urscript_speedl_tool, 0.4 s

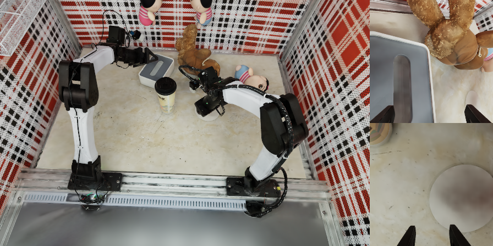R 95 772 507, -20 94 26, 79 0 61, 38. L -143 720 745, 74 56 37, 67 -63 -40, 72. Camera 852, 2 87 49, 100 -2 0

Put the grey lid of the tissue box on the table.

speedl(in_tool([0.002, -0.001, -0.002, -0.02, 0.00, 0.00]), a=5) # right
rq_move(151) # right
speedl(in_tool([-0.001, 0.002, -0.001, 0.00, 0.00, 0.02]), a=5) # left
rq_move(82) # left
